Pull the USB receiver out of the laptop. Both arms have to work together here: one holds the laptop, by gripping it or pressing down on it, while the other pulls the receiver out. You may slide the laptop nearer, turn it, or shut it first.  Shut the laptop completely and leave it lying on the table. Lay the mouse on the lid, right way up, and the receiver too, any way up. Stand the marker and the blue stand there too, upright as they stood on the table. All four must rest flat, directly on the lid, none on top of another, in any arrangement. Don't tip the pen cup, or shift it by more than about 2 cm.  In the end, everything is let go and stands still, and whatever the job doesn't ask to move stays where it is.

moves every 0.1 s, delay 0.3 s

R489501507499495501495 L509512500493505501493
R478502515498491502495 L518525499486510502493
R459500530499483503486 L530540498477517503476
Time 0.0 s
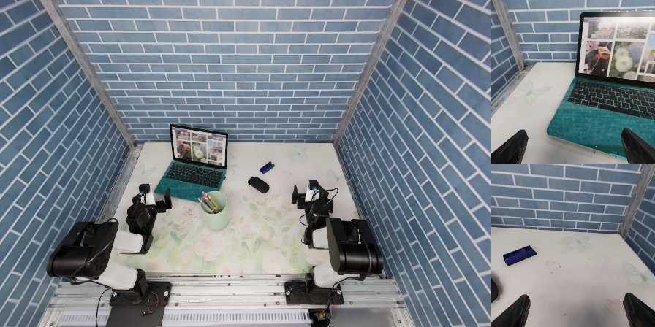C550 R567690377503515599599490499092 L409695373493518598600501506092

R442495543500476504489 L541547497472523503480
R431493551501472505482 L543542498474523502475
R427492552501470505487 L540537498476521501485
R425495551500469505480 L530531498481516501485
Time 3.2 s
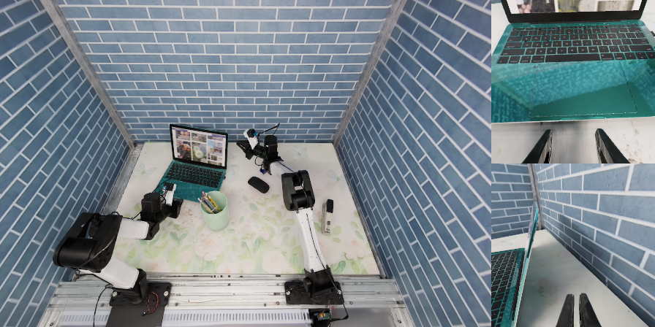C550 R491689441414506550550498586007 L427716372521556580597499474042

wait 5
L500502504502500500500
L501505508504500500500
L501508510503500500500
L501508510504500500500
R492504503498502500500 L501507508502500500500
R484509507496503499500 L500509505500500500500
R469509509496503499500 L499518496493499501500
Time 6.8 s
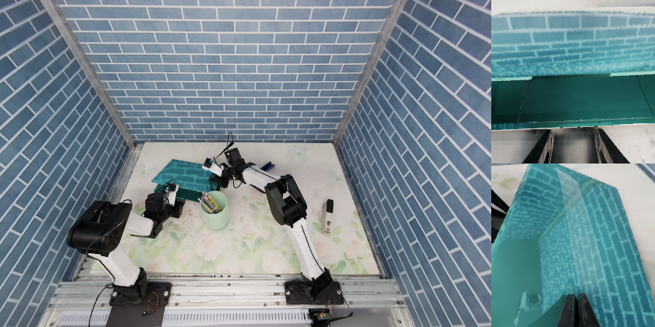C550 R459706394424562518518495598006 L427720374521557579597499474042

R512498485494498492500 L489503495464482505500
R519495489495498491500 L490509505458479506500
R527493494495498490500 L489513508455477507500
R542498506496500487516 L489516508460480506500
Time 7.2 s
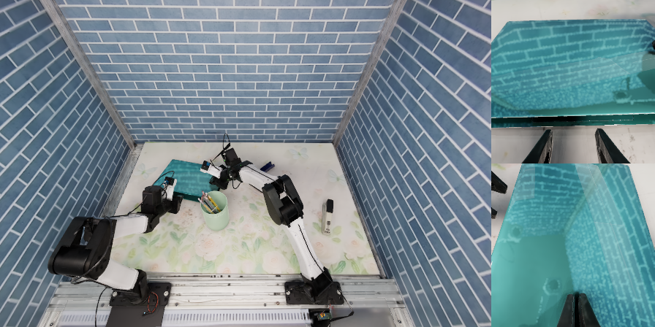C550 R460710393429569514518497598006 L427710376517566573598498479042

R555504518496501486516 L491514507467483505500
R558509524496502486520 L492518505481489503500
R555517521495502486512 L495522511492494502500
R541520510493501488512 L495527502495497502500
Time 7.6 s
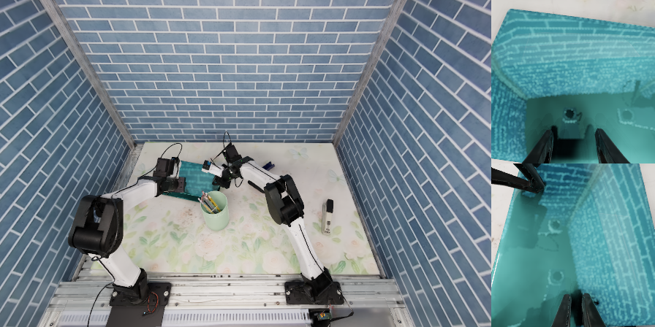C550 R467707395435575513517498598021 L428708389505585552600497496042

R530517502494499491506 L495526500496497502500
R515509497496498495505 L494521496496497502500
R509504497497498497500 L493519491495497502500
R506502497498498498500 L492525479489497502500
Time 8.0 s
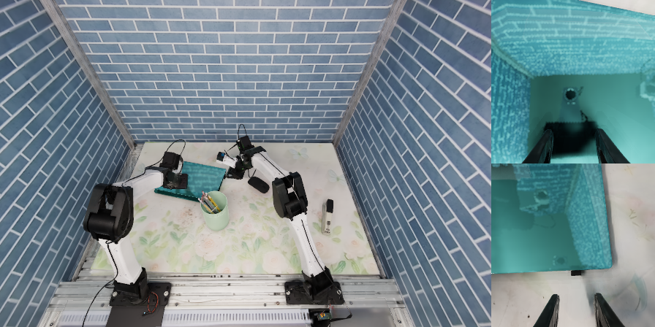C550 R481710406443581516523497597037 L428715392503589545600497498042

R505503496498498498500 L491533468484498503500
R505505493497498498500 L490544454477498504500
R505506493497499498500 L488553441471498504500
R505506494497499498500 L488550443473498504500
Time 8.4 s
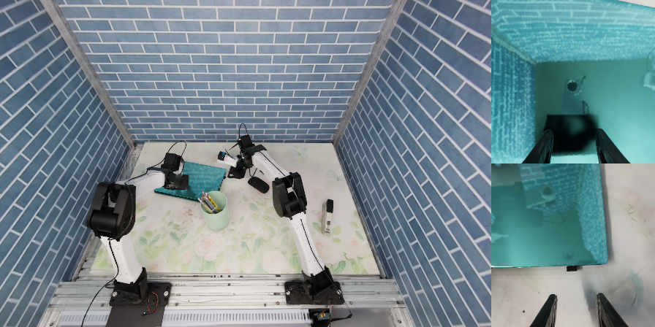C550 R482709406444581516522497597039 L428717392503590544600498498042

R504505495498499498500 L487550445473498505500
R504504496 L488550445474498504500
R503504497 L488550445474498504500
R503503498 L488550445473498504500
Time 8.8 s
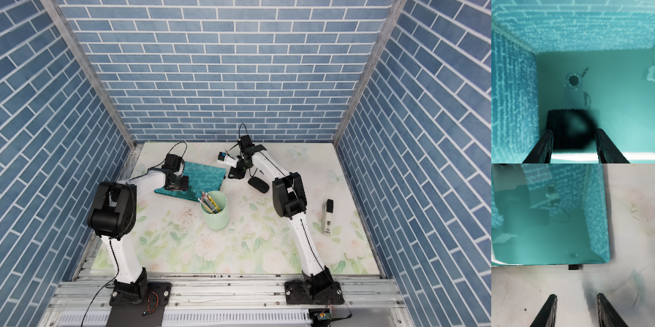C550 R482710405444582514521498598039 L428718391502590543600498499042

R502503499 L488550445473498504500
R501502499 L488550445474498504500
L488550444474498504500
L489550444473498504500
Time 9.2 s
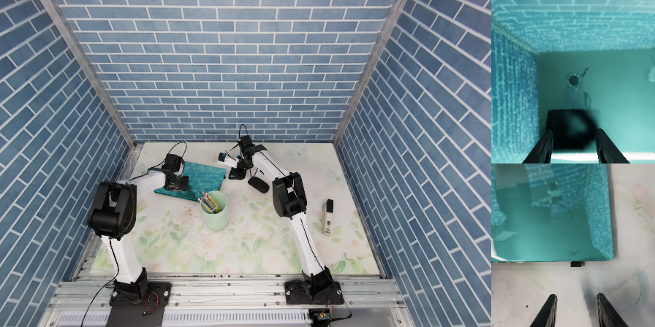C550 R483710405445582513521498598039 L428718391502590543600498499042

L488550444473498504500
L488550445474498504500
R499498501 L488550445474498504500
R499498501 L489550444474498504500
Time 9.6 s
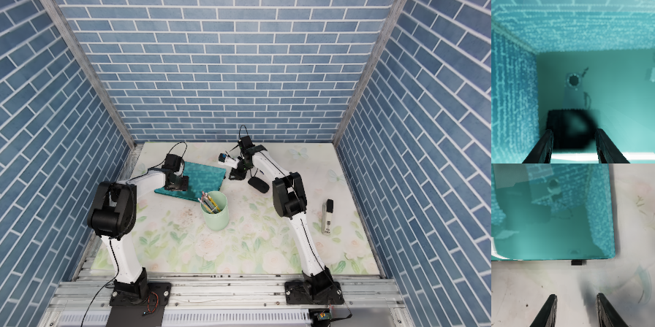C550 R483711405445583513521499598039 L428718391502590543600498499042

R499498501 L489550444473498504500
L488550445473498504500
L488550445474498504500
L488550445474498504500
L489550444474498504500
L488550444473498504500
L488550444473498504500
L488550445474498504500
L489550445474498504500
L489550444473498504500
L488550445473498504500
L488550445474498504500
L488550445474498504500
L488550444473498504500
L488550445473498504500
L489550444473498504500
L489550444474498504500
R493507503 L488550445474498504500
R485514507500502501500 L488550445473498504500
R482522506 L488550445473498504500
R482528501497502499500 L489550445474498504500
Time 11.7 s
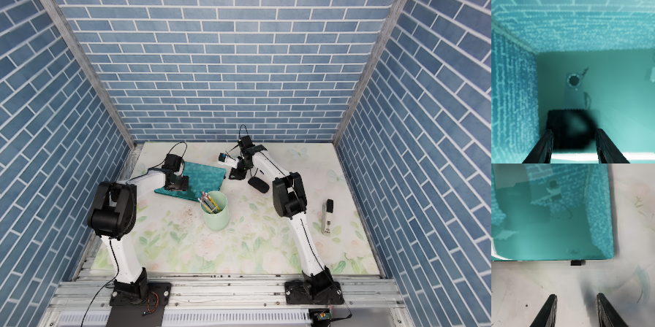C550 R483710405445582513521498598039 L428718391502590543600498499042

R480523499 L489550444474498504500
R479514501500499500500 L489550444473498504500
R486509499 L488550445473498504500
R492508497 L488550445474498504500
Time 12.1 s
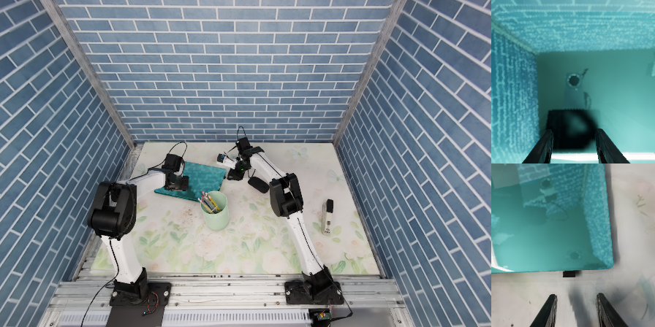C550 R479717408445582514523499597039 L428718391502590543600498499042

R496508496 L488550445473498504500
R497508497 L488550445473498504500
R497508497 L488550445474498504500
R497508497 L489550444474498504500
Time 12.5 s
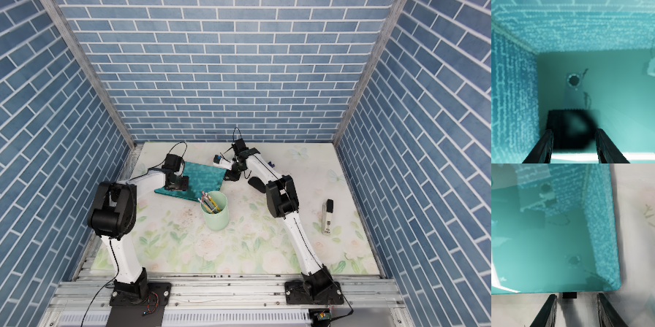C550 R476718408445582514522498597039 L428718391502590543600498499042

R497508497 L489550444473498504500
R497508497 L488550444473498504500
R497508497499500500460 L488550445473498504500
R497506497499500500460 L488550445473498504500
R498505498500500499482 L489550444474498504500
R499505501501500499488 L489550444473498504500
R500504501501500499488 L489550445473498504500
R499505501501500499488 L488550445473498504500
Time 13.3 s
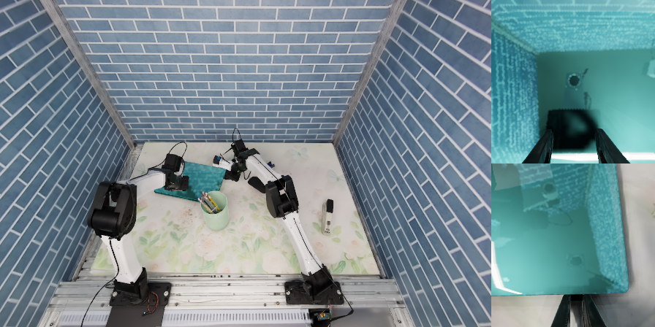C550 R475718407444582513522500598013 L428718391502590543600498499042

R499504501 L488550444473498504500
R499504501 L488550445474498504500
R499504501 L488550445474498504500
R499504501 L488550445473498504500
R499505501 L488550444473498504500
R499505501 L489550444473498504500
R500504501 L489550444474498504500
R499505501 L489550444473498504500
R507506498499501496490 L488550445473498504500
R514507496498502494490 L488550445473498504500
R524512494496503491490 L488550445474498504500
R533516493494505488490 L488550445474498504500
R540519490492506486490 L488550445473498504500
R546523488490506484490 L488550445473498504500
R551525487489507484490 L489550444474498504500
R555527486488507483490 L489550444474498504500
